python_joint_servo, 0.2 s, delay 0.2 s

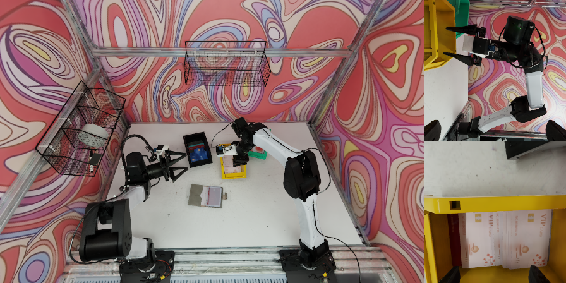R joints 27 128 112 -62 -11 -66, 416 -52 82, 12 27 -96, 99 5 13, 61. L joints 5 82 31 43 76 -83, 314 170 211, 34 -94 -4, 3 -3 100, 91. Camera -130 61 878, 64 -1 -77, -1 -100 0
right.servo_j([0.477, 2.228, 1.947, -1.085, -0.187, -1.145])
right.gripper.move(0.061)
left.servo_j([0.082, 1.433, 0.546, 0.742, 1.328, -1.453])
left.gripper.move(0.091)

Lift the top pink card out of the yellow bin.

right.servo_j([0.499, 2.292, 1.969, -1.090, -0.158, -1.131])
right.gripper.move(0.055)
